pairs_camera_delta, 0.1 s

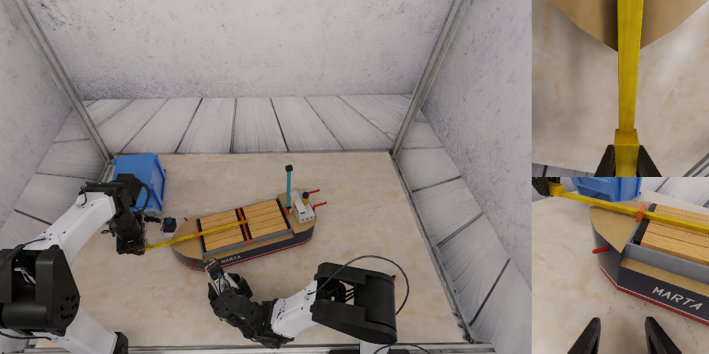R -129 284 821, -54 -26 80, 78 -51 37, 43. L -352 200 843, -1 66 75, 31 71 -63, 16. Camera 865, -1 -66 -75

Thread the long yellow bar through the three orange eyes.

R: rotation rx=+0.1 ry=+0.1 rz=+0.1 grip=+1 | L: position x=+7 y=-2 z=+1 rotation rx=+0.0 ry=-0.1 rz=-0.4 grip=-16
